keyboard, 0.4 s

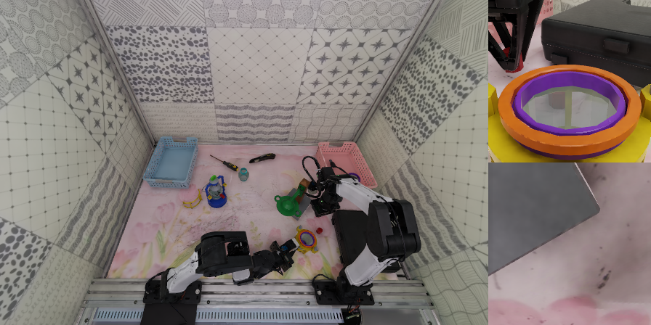R 337 841 400, 1 100 0, 96 0 30, 22. L 212 830 257, 87 13 48, 48 3 -88, 4. Camera 886, 1 77 63, 100 -1 0

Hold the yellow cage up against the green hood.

R> x5 L> a26 f3 w8 q7 j1 x4
